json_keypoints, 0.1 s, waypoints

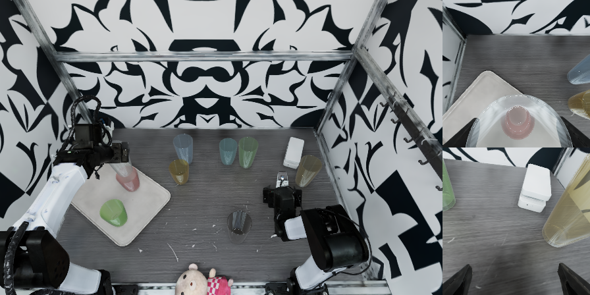R 364 -311 66, 86 -23 -46, -15 -97 20, 90. L 426 313 239, 70 2 -71, 2 -100 -1, 82. Camera -110 -50 919, 63 -2 -78, -1 -100 1
{"right": {"points": [260.9, -283.4, 120.8, 372.2, -257.4, 54.8, 355.7, -364.0, 76.5]}, "left": {"points": [341.3, 310.9, 324.3, 426.4, 262.4, 238.3, 424.7, 364.4, 239.6]}}

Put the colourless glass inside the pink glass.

{"right": {"points": [261.0, -283.4, 120.9, 372.4, -257.4, 55.0, 355.8, -364.0, 76.7]}, "left": {"points": [346.4, 311.2, 306.4, 431.2, 274.5, 220.1, 429.6, 354.1, 221.3]}}
